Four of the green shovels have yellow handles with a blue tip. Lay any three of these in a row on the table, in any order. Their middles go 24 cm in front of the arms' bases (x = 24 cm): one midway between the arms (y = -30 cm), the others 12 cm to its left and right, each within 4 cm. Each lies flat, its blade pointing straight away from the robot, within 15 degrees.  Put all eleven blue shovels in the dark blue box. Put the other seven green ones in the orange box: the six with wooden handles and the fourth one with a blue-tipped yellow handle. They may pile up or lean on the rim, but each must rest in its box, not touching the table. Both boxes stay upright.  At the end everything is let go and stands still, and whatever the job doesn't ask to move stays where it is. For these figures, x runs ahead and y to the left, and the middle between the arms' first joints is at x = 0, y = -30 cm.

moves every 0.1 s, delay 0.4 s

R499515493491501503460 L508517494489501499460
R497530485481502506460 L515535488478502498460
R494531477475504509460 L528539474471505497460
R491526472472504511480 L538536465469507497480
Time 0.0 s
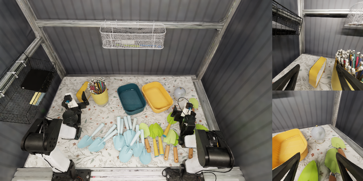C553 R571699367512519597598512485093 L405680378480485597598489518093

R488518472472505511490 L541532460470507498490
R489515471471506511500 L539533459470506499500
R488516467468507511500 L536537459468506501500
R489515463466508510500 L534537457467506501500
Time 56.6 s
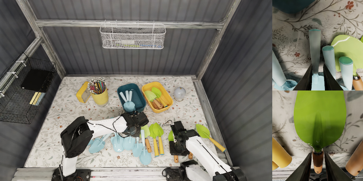C553 R555723305497600503600503493036 L493722333505597525598500482029

L494505499
L496503500
L498501501
hold
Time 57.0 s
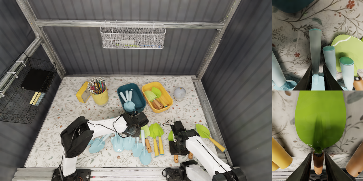C553 R555724305497600504600503493036 L493723333505597525598500482029

hold
hold
hold
R500500500499500500464 L499500500500500500472
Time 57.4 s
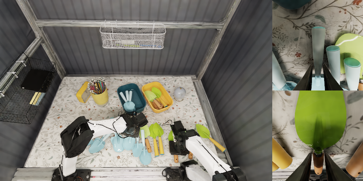C553 R555724305497600504600503493036 L492724333504597524599501483029

R500500500499500500464 L499500500500500500472
R500500500499500500479 L500500500500500500484
R500499499499500500478 L500499500500500500484
R500499500499500500478 L500500500500500500484
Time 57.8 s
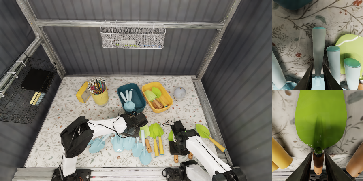C553 R555724305497600504600503494029 L492724333504597524599500484023

L500500500
L500500499
R501493495498500499490 L496495497498500502490
R503488489495500498490 L492491495497500503490
R504478485494500498490 L491480493497500504490
R504469486494501498490 L491469493497500504490
R502457493 L495453495498500502490
R500451497499501500490 L501439499
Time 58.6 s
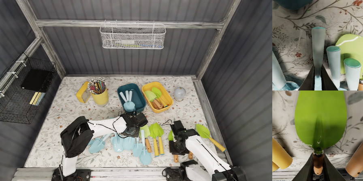C553 R555723305498600502600503494023 L492724333503597524599501484017

R499458502502501501490 L507440504503500495490
R498468505504500501490 L510448506504500493490
R499483501 L506466502503500495490
R499491500 L503478500501501497490
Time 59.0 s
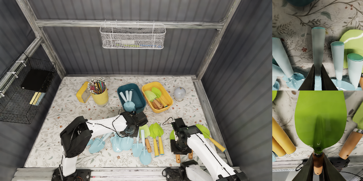C553 R555714304499600499600501494023 L489719331498598521599506484017

R499495499 L502483500
R499495500 L503483500501501497490
R499495501 L504483501502501496490
R499495502 L505483502502501496490
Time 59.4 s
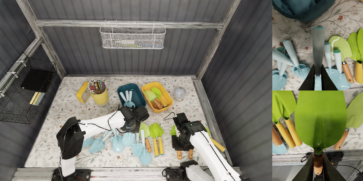C553 R555705305498600502600502494023 L492708333502597523599502484017

R499496502 L505484502502501496490
R499497501 L504488501502501497490
L502494500
hold
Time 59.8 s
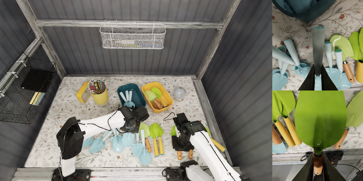C553 R555705305498600501600502494023 L491707333501597523599503484017

L501502498
L501502499
L501502499
L501502499
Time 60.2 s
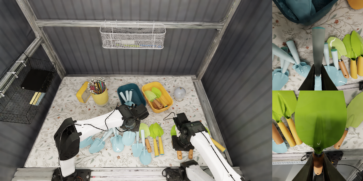C553 R555704305498600502600502495023 L492703333504597525599500484017

L501502499
L501502499
L501502500
L500502500
hold
R496498516502496501490 L501497512499495495490
R492495531504491502490 L502492525499490491490
R486491553504486502490 L499483550500483484490
R483490568504482502490 L496477570502477479490
R482489573503481502490 L494477580503475478490
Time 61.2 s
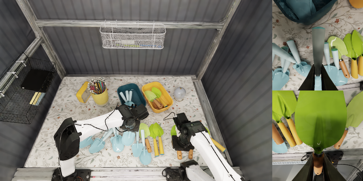C553 R555703305498600502600502494023 L492703333504597525599500484017

R483490571502480502490 L494479580503476478490
R484488569502480502490 L496480578504479478490
R485489568501479502490 L497479578505481477490
R486491568502479502490 L501491579504484479490
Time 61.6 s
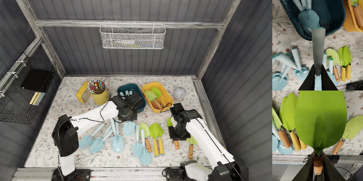C553 R551700320497600502600503506023 L490696349514595528599486500017

R487491567503478502490 L506504580503486481490
R487491569506477502490 L518535565499491487490
R486492572509477502490 L526560549494496492490
R489500573511477501490 L528570530493499496490
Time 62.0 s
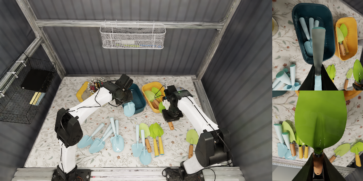C553 R544695344494600505597504524023 L486688375525589539591465521017

R492508574511478501490 L527567519493501499490
R504530566506484499490 L522549511496501499490
R512547559502488499490 L523532509499502498490
R520557540496495498490 L519520505
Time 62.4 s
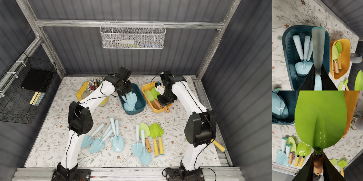C553 R539690369491599514590502544023 L488698397529586542585457531017

R522558527492500499490 L516520504
R518546517493502499490 L510519502
R515536512495502500490 L507518501
R511525507497501500490 L506517499497500500490
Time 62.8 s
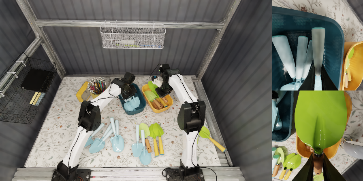C553 R539698388489598517583499556023 L493713400528588537586459532017

R509519506498501501490 L505517499497500500490
R507514506 L505517498497500500490
R505512506 L504516496497500500490
R504511505 L503516497497500500490
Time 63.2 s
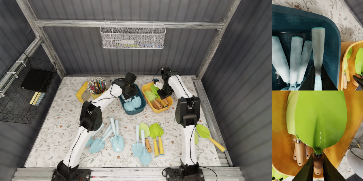C553 R544711392491599510584502554023 L495713401530587538585457530017

R503511504 L502515497497500501490
R503511504 L500514496497500501490
R503511504 L497513496497500502490
R503510503 L494510496497500503490
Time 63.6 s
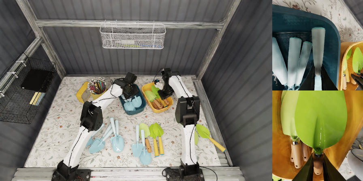C553 R545713393492599509584502554023 L496714402531587538585456530017

R503506502 L493508497497499503490
R501502501 L494503499
L495501499
L497500500
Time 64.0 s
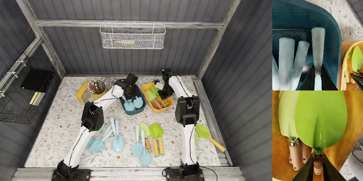C553 R546714393491599508584503554023 L498716401533587537584456531017

L498498500
L499497501
L499497502
L499497502
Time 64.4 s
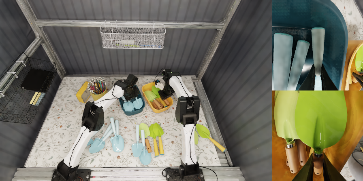C553 R546715394491599509584503554023 L498718400531588535585457532017

L500497502
L501497502
L501497502
L501497502
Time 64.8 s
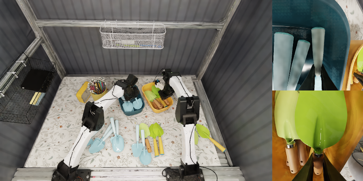C553 R546715394490599509584503554023 L497718400530589534585459532017

L501497502
R499499501500500499514 L501497502502501499514
R500499501500500500511 L501497502502500499511
R500499501500500500509 L501497502502500499509
L503494502
L504492503502500497500
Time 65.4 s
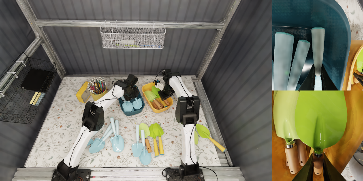C553 R546716394490599508584504554023 L497718400530589534585459532017

L504491503502500497500
R501486500503501500500 L499478501503499497500
R501474498505501500500 L494466498503498497500
R503449492509503501500 L486440491505497496500
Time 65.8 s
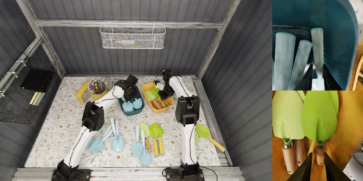C553 R546716394490599508584504554033 L496720400528590534586461532027

R506425486513506501500 L480414489508495495500
R514423465509511501500 L478405475509494496500
R521435448503516500500 L479408463508493499500
R529470432494521500500 L487441441502495504500
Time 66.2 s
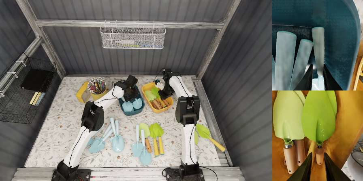C553 R546714394490599510584503554033 L495719399528590534586461532027

R534497428489525499500 L497469427497498508500
R535513426488527499500 L508497414492503511500
R533514427490529499500 L511508412491505513500
R532509428494530499500 L507508415493506515500
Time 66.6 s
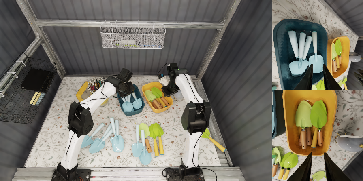C553 R549692385489597520588500547033 L489692391529585544584455531027

R532506431498531498500 L503504417495507515500
R532507430500530498500 L503500418498508515500
R532510428500529497500 L503500419499509515500
R532512426499525497500 L506506422500510515500
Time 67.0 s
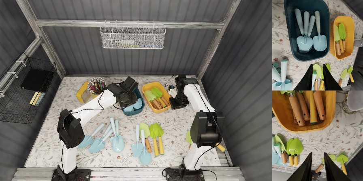C553 R559697360492600506597506523033 L493689365523590536590466527027

R531513425498522497500 L507513425499510515500
R527513434498517497500 L503528450498506514500
R522512442498513497500 L500539474498502513500
R515509458498508498500 L494540495497498512500
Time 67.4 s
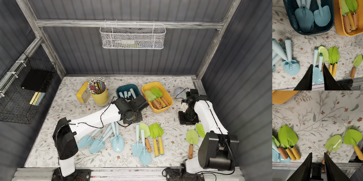C553 R568700335494600504600506493033 L498691337515594531597480513027

R511508469499506498500 L491538504497496511500
R505506481499502498500 L491523503498497508500
R502505487 L492511503499497505500
R501503492 L492505503500497503500
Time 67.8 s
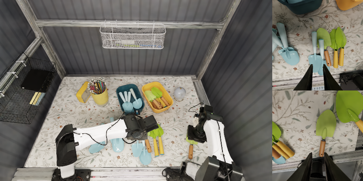C553 R576703318496600505596505472033 L503696319509595529599490501027

R501503493 L492505503500497504500
R501503493 L492505503500497504500
R501503493 L491505502500497504500
R501502494 L493505502500497503500
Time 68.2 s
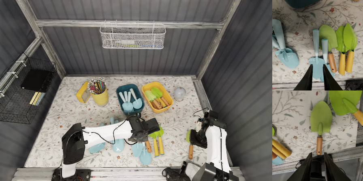C553 R579704312497600506594505467033 L502705320503596526600497501027

R501501495 L494504501500498503500
R500501497 L495503500
R500501498 L496502499
L498501499
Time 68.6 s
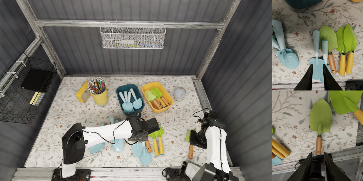C553 R579705311497600505595504468033 L502705320502596527600497503027

hold
hold
hold
R502510506502502499500 L506508504500501497500
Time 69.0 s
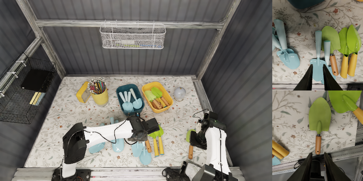C553 R579705310498600504595503468033 L501706321500596527600499504027

R506519512505504498500 L511517508500502495500
R506532512505504498500 L511529511500503496500
R506537512505504498500 L511536512500503496500
R505534510504503499500 L508533509499503497500
R504528509504502499500 L507527507499503497500
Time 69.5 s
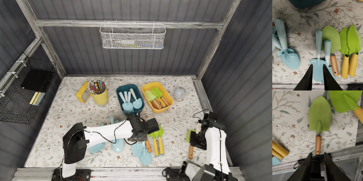C553 R579706310498600504595503468033 L501707321499596527600499504027

R504520510504502498500 L508518505500503497500
R503515508503501499500 L508513503499503497500
R502511506 L506510501499502498500
R501509504501501500500 L503509500
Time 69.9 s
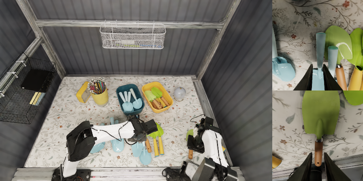C553 R579718308497600502594503466033 L500718324498596527600501505027

R501506503 L502506499
R501503504 L503504499
R501501505 L505501500
R501501505 L505500499499502498500
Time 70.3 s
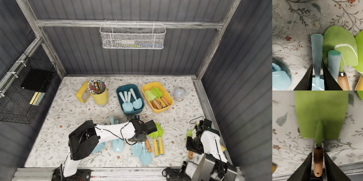C553 R579723308497600503594503466033 L500722325498596527600500505027

R501501505 L505500499
R501501505 L505500499
R501501504 L505500499
R500501503 L504500499
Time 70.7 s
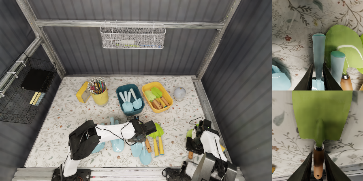C553 R579724308497600502594503466033 L499724325498596527600501505027

L503500499
L502500499
hold
hold
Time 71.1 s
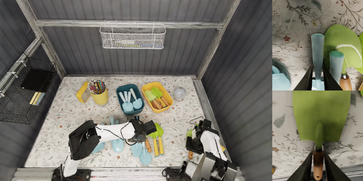C553 R579724309498600503594503465033 L500724325499596527600500504027

hold
hold
R500500499500500500467 L500500501500500500473
R500500499500500500467 L500500501500500500473
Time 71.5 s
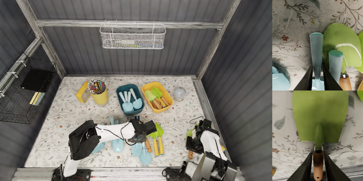C553 R579724309498600504593503464033 L500724325499597526600500504027

R500500499500500500478 L501500501500500500483
R500500500500500500478 L500500500500500500483
R500500500500500500478 L501500501500500500483
hold
hold
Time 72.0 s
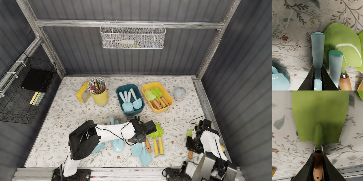C553 R579724309498600503593503464023 L500724325499597526600500503018

R497494494497500501490 L497495499499500502490
R495489489495500502490 L493490497498500504490
R494477487494500503490 L491479496498500504490
R494467487494500503490 L490469494498500504490
R498454495 L492456495499500503490
R499448498499500500490 L495444497
R502455503502500499490 L501445500502500497490
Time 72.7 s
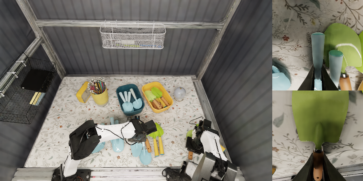C553 R578723308497600501593503464023 L500723325498597525600501503018

R503464506504500498490 L505450501503500494490
R501479503 L500465499502500495490
R500488501 L499476498502500497490
R500492500 L497482497
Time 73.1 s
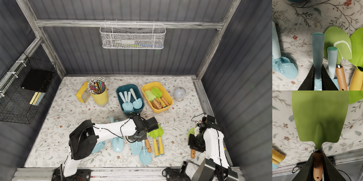C553 R579711308497600501593503464023 L500714325495597524600504503018

R501493501 L498482498
R501493502 L499482498502500497490
R501493502 L499482498502500497490
R501493503 L500483499502500497490
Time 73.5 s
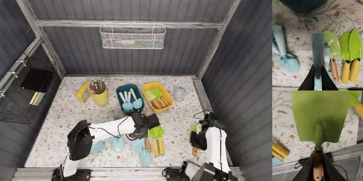C553 R579706309498600502593503464023 L501708326497597525600502503018

R501495502 L500488499
R501497501 L501495499
hold
hold
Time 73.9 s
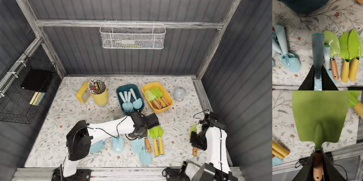C553 R579705309498600502593503464023 L501706325498597525600501504018

hold
hold
hold
hold
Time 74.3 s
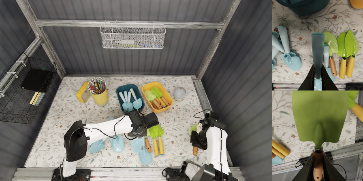C553 R579704309498600503593503464023 L500704325500597526600500504018

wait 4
R494498513501498500490 L500499514499498497490
R488495526501497500490 L500496526499496494490
R476491545501490500490 L498492550499491489490
R469490558501485500490 L493491568498488487490
R464489564500480500490 L492491578499487485490
R464488564499477501490 L493494578499489484490
R464488562498474501490 L495496574500492484490
